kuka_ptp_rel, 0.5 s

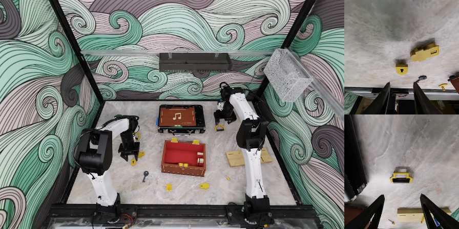R joints 5 146 140 -86 0 -1, 480 -263 72, -1 0 -100, 11 -99 0, 73. L joints -8 107 71 -72 4 -11, 251 260 53, -32 -2 -95, 8 -100 0, 46. Camera -139 40 871, 65 1 -76, 0 -100 0

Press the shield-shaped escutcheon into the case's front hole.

R: GRIP(73.9)
L: PTP_REL {A1 -0.08, A2 2.03, A3 -2.00, A4 4.11, A5 0.05, A6 -0.19}
L: GRIP(44.9)
